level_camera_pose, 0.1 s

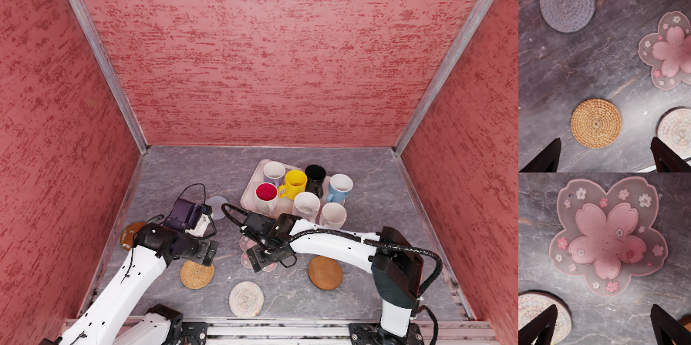R 37 812 326, -9 98 17, 90 1 43, 90. L -166 743 324, 14 93 34, 94 -1 -35, 85. Camera 883, 1 77 63, 100 -1 0
R509703331491598517590501543090 L459686331514593534594499465085

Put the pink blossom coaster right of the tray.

R510704330493599514589500546090 L458686331513593534594499465086
